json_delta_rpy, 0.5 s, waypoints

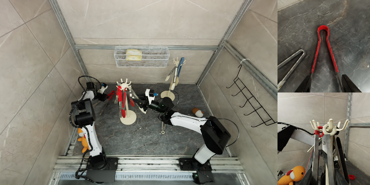R 307 89 333, 30 93 23, 95 -31 0, 35. L 522 379 66, 54 -33 -78, -50 -87 2, 49. Camera -114 72 885, 64 0 -77, 1 -100 1

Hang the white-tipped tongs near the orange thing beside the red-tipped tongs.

{"right": {"position": {"x": 2.0, "y": -0.5, "z": -0.4}, "rotation": {"roll": 0.4, "pitch": 0.1, "yaw": -0.6}, "grip": 0.00}, "left": {"rotation": {"roll": 0.0, "pitch": -0.1, "yaw": -0.1}, "grip": 0.53}}
